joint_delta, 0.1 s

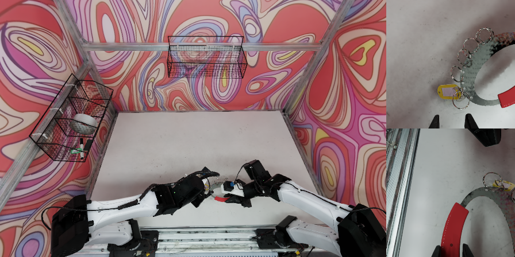R joints 33 66 30 -28 -42 -48, 139 -89 85, -7 74 -67, 100 2 -7, 19. L joints -66 69 38 -15 -16 -14, 176 22 122, 51 -49 -70, -70 -71 -1, 24. Camera -118 59 880, 63 0 -77, -1 -100 0

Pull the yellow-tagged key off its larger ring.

R498475506518494501481 L499497501512502503499
